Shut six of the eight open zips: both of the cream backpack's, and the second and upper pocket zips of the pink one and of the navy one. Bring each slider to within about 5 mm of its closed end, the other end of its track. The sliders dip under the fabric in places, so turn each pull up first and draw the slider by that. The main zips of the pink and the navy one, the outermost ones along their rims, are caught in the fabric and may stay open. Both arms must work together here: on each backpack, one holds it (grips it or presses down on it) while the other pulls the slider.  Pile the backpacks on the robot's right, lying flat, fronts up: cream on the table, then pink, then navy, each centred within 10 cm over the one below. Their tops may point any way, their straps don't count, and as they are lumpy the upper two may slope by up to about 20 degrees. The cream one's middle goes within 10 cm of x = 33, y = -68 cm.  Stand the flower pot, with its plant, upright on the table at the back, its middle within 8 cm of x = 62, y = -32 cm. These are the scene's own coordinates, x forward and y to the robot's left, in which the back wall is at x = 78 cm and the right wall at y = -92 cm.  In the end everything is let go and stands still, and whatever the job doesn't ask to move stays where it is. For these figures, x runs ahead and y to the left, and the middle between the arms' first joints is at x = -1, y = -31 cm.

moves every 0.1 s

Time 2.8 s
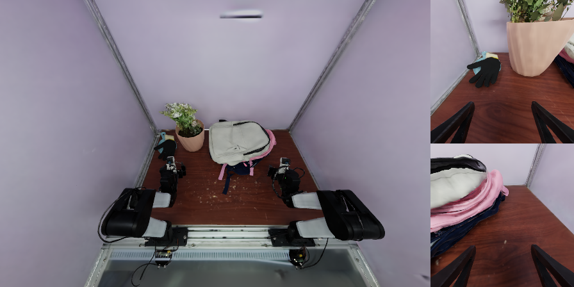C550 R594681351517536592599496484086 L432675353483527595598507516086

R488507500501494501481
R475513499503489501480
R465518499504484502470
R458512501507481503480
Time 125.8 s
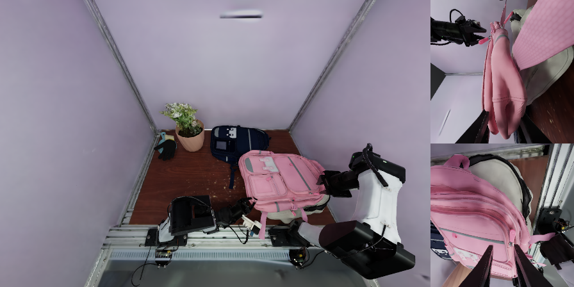C550 R617650303497599514496514401031 L547669297587498549499600506031

R498506492497501502500 L495546500505500526490
R497510491497500504500 L495545500505500526490
R498513490497500505500 L495545500504500525490
R498512492498499504500 L495544501503499524490
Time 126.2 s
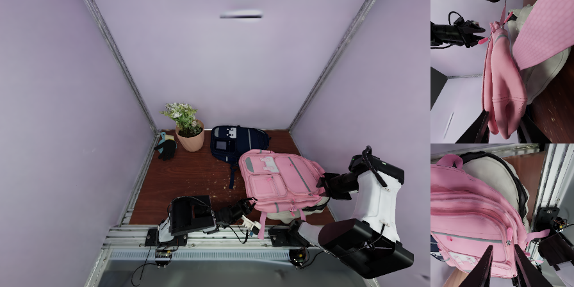C550 R617652300495599511493510401031 L547670297587499549496599510031

R498510495499498504500 L495543501501499523490
R497509497499498504500 L495543501501499522490
R498508498500498504500 L495543500500499522490
R498509498500498504500 L495543500500499522490
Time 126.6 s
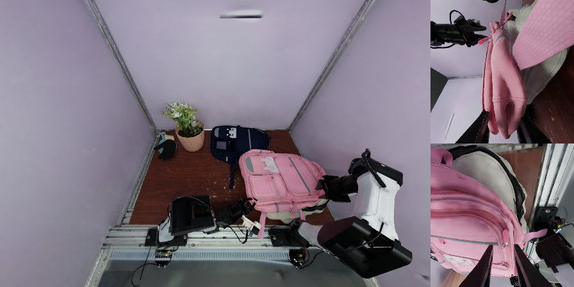C550 R617655298492599509494509401031 L547670297587499549495599511031

R499508499500498503500 L495543501500499522490
R498506500500498503500 L495542501500499522490
R499503501 L495542501500499521490
R499503501 L495542501500499521490
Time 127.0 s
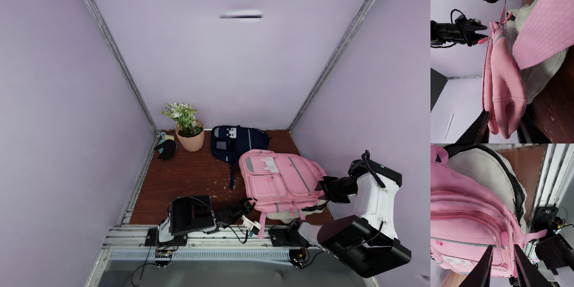C550 R617656298491599509494508401031 L547670297587499549495599511031

R499502501 L495542501500499521490
R498502501 L495542501500499521490
R498502501 L495542501500499521490
R498502501 L495541500500499521490
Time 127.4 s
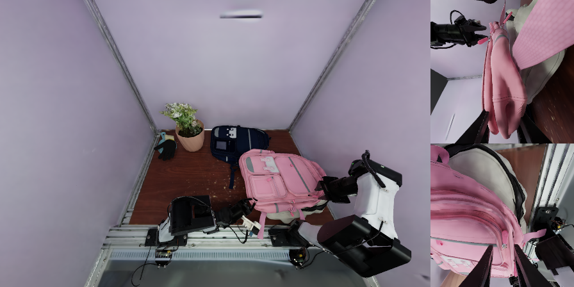C550 R617656298491599509494509401031 L547670297587500549493599512031

R498502501 L495541500499499520490
R498502501 L496539501498499519490
R499502500 L496538501498499518490
L496538501497499518490
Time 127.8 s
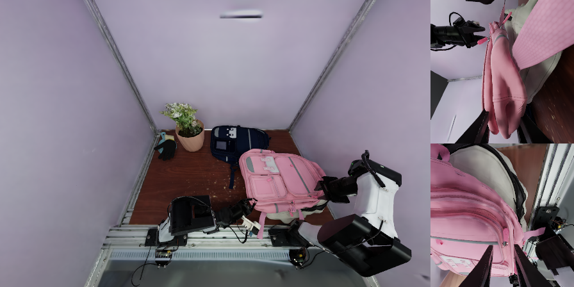C550 R617657298489599509495509400031 L547671297587500549492599514031

L496538501497499518490
L496538501497499517490
L495538501497499517490
L495538500497499517490
L496537501497499517490
L496536501497499517490
L496536501497499517490
L496537501497499517490
L496536501497499517490
L496536501497499517490
L495537501497499517490
L495536501497499517490
L496536501497499517490
L496536501497499516490
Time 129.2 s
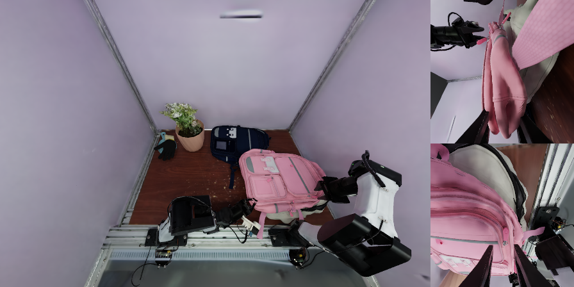C550 R617657298489599509495509400031 L547671297587501549491599514031

R499507500500500501500 L496536501497499516490
R499515500501500502500 L495536501497499517490
R499519500501500503500 L496536501497499516490
R501516502 L496536501497499516490
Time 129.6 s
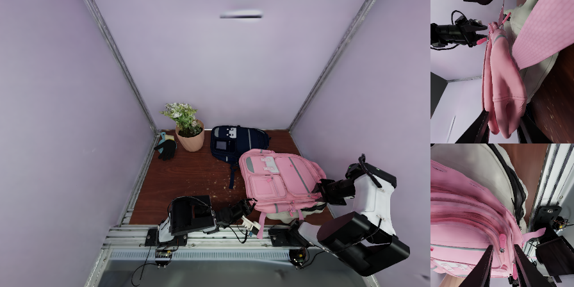C550 R616662297485599508494507400031 L547671297587501549491599514031

R502512504503499501500 L496535501497499516490
R503507504 L496535501497499516490
R502506503 L496535501497499516490
R502506503 L496535501497499516490
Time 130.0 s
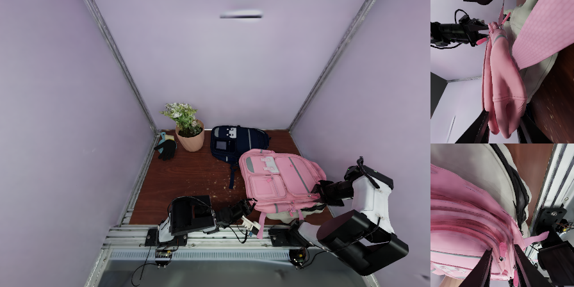C550 R616665297484598509494508401031 L547671297587502549491599514031

R501508502 L495535501497499516490
R500509502 L496535501497499516490
R500510501 L496534501497499516490
R500509501 L496533501497499515490
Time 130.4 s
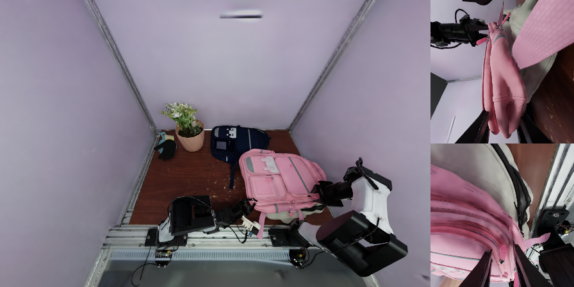C550 R616666298485598511494510401031 L547672297587502549490599514031

R499508500 L496534501497499516490
R499508500 L496533501497499515490
R499508500 L496533501497499515490
R500508499 L496533501497499515490
R500508499 L496533501497499515490
R499508499 L496533501497499515490
R499508500 L496532501497499515490
R499508500 L496532501497499515490
R499508499 L497532501497499515490
R500508499 L497532501497499515490
R500508499 L496532500497499515490
R499508499 L496532500497499515490
R499508499 L496532500497499515490
R499508499 L496532500497499515490
R499508499 L496532500497499515490
R499507499 L496531500497499514490
R499507499 L496531500497499514490
R499508499498500501495 L496531500497499514490
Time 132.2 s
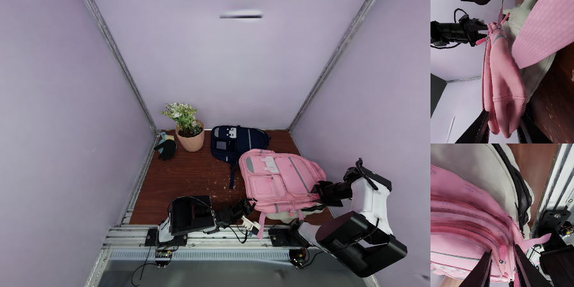C550 R616666298485598511494511401030 L547672297587502549490599514031

R499507499498500501495 L496531500497499514490
R499508498498500501490 L496531500497499514490
R499508498498500502490 L496531501497499514490
R499508498498500502490 L496531501497499514490
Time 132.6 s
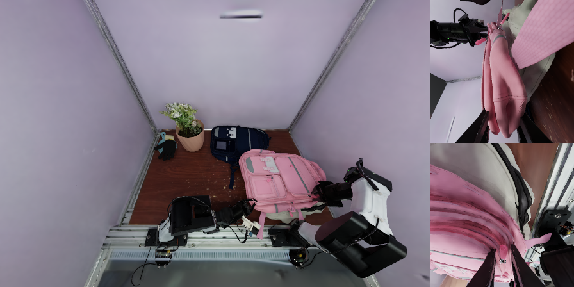C550 R616666298485598512494511401019 L547672297587503549489599514031

R499508498498500502493 L496531500497499514490
R499508498 L496530500497499514490
R499508499 L496531500497499514490
R499508499 L496531501497499514490
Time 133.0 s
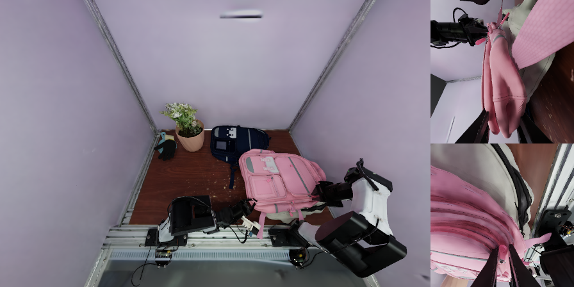C550 R616666298485598512493511401014 L547672297587503549489598513031

R499508499 L496530501497499514490
R499508499 L496530500497500514490
R499508499497499501495 L496530500497500514490
R499508499497499501495 L497530500497500514490
R499508498497499501494 L497530500497500514490
R499508498497499501495 L496530500497500514490
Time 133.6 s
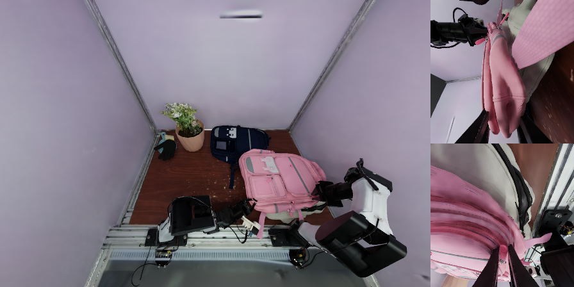C550 R616666298485598512493511401012 L547672297587503549489598513031

R499508498497499501495 L497530500498500514490
R499508498497499501505 L497530500498500514490
R499508498 L496530500497500514490
R499508498 L497530500497500514490
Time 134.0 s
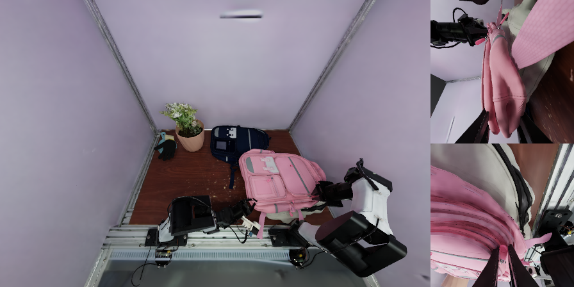C550 R616666298485598512493512401012 L547672297587503549489598513031

R499508498 L497530500498500514490
R499508498 L496530500498500514490
R499508498 L497529500498500514490
R499508498 L497529500498500514490
R499508498 L497529500498500514490
R499508498 L497529500498500514490
R499508498 L497529500498500514490
R499502499498499495500 L497529500498500514490
R499496500498499489500 L497529500498500514490
R500495500498499480500 L497529500498500513490
R501493500498500473500 L497529500498500513490
R501493498498500469500 L497529499498501514490
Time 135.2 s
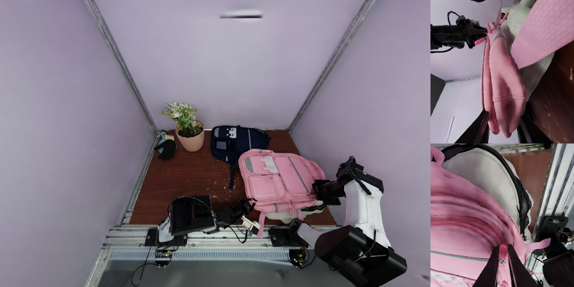C550 R616665299506599511498511401012 L547673297586503550489598513031

R501492497498501468500 L498529499497501513490
R500500500500500500500 L498529498498501513490
R500500500500500500500 L498528498498501513490
R498499501501499504500 L499528498498501513490
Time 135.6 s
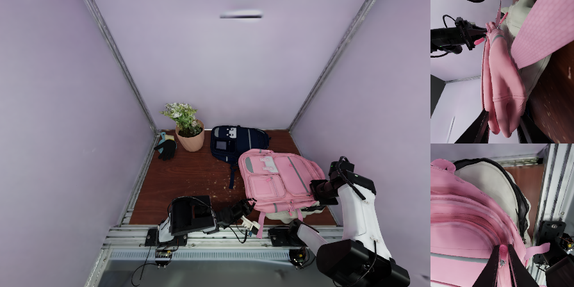C550 R616665299516598510499511401012 L546673297586504550488598514031

R498497500500498496500 L498528499497501513490
R498497499 L498527499497501512490
R498497500 L499527498497501512490
R498497500 L499527498497501512490
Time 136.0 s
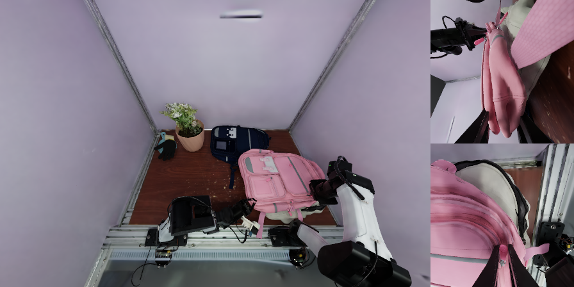C550 R616665299517598510499510401012 L546673297586504550488598514031

R498497500 L499527498497501512490
R498496500500499493500 L499527498497501512490
R498495500500499487500 L499527498497501512490
R498493499500499479500 L499527498497501512490
R498491499501499475500 L499527498497501512490
